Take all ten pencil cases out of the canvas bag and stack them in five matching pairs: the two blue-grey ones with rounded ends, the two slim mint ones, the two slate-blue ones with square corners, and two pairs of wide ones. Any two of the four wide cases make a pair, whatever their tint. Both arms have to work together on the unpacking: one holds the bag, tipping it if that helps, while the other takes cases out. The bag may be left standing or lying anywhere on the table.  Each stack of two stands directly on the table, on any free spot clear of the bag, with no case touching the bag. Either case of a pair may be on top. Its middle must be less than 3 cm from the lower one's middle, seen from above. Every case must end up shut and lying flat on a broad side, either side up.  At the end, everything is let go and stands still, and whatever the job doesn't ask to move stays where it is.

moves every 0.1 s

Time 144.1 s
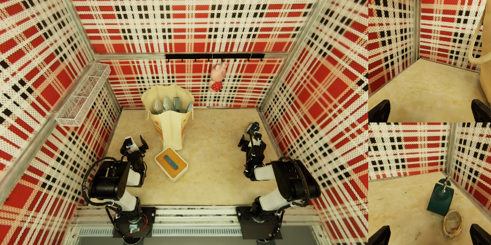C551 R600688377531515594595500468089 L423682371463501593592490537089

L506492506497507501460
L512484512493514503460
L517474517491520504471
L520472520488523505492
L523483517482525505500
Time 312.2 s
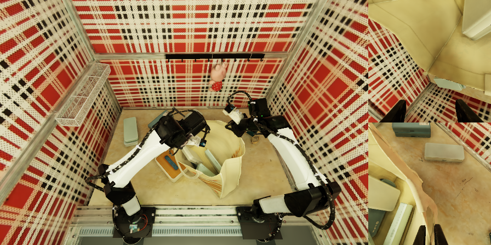C551 R552649368452572550567493574009 L491637348494575565466560428054

L527523476486520503500
L525533480484518505500
L525542483483517507500
L524540484484515507500
L523541483483515507500
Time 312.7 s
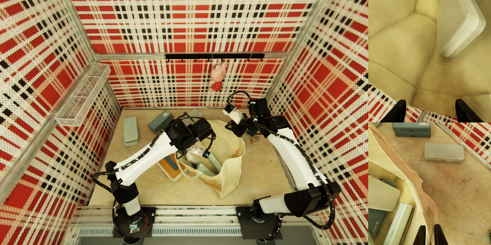C551 R552649368452572550567493574009 L497647344495583555450545426054

L521538484484513506500
L517537483484512505500
L515530484486511504500
L513526484487510503500
L512523484488509502500
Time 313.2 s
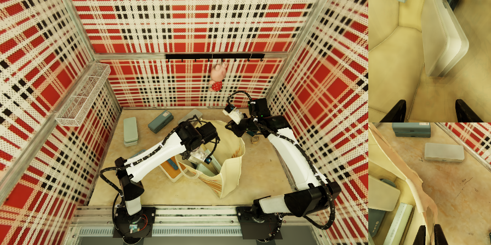C551 R552649368452572550567493574009 L500656343491588546441532426054

L511523484488508502500
L510522485488508502500
L510521485489507502500
L508520485489507502500
L507520484489507502500
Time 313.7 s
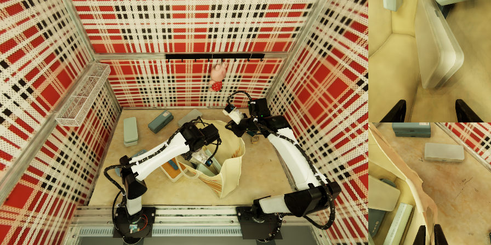C551 R552649368452572550567493574009 L502661342489590542437526427054

L507520484489507503500
L507517484490506502500
L506514485491506501500
L505511485491505500500
L504510486492505499500
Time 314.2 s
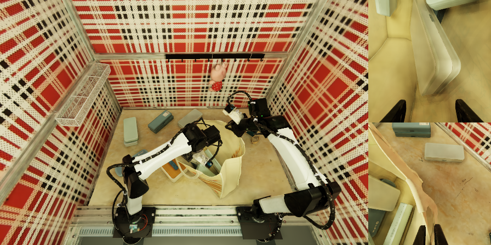C551 R552649368452572550567493574009 L502663341487591540435523427054

L504510486492505499500
L504509486492504499500
L505506488494504498500
L504502492496503498500
L502501495498501499500
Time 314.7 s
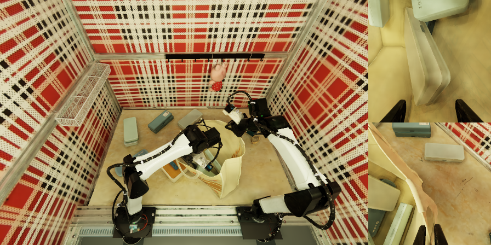C551 R552649368452572550567493574009 L503666338488593534432517428054

L501499498
L500498500
L500498500
L500498501
L500498501
L500498501
L500498501
L500498501
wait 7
L499504504500501500505
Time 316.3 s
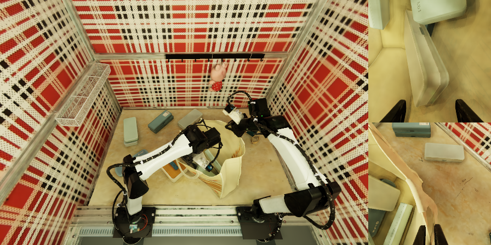C551 R552649368452572550567493574009 L503666338488593534433518428054

L498509507499501501505
L497515509
L496520509
L496521509
L497517508
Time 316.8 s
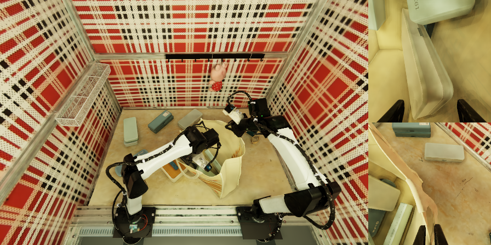C551 R552649368452572550567493574009 L502671340487593533433516428058

L498513508
L498509506
L498509506
L498510505
L497512505
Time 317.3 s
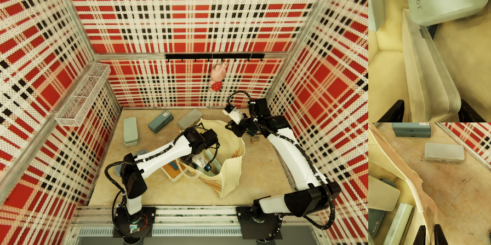C551 R552649368452572550567493574009 L503674341488593534432518428058

L496513506
L496510505
L497507504
L497504503
L497504502
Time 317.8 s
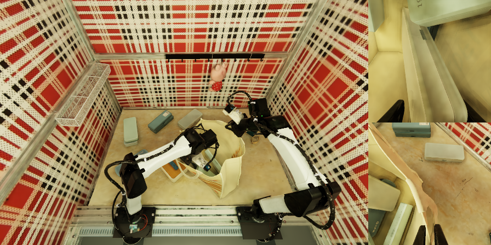C551 R552649368452572550567493574009 L503676342489593534433518428058

L496504501
L496504501
L496504501
L498502501
hold
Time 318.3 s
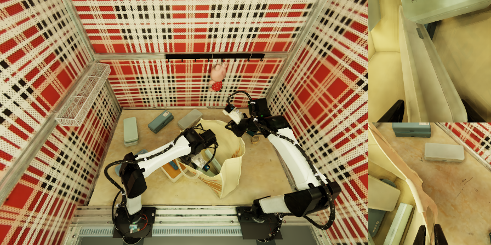C551 R552649368452572550567493574009 L502676343488593534432517429058

hold
hold
L500500500500500500460
L500500500500499500460
L498500499499499501460
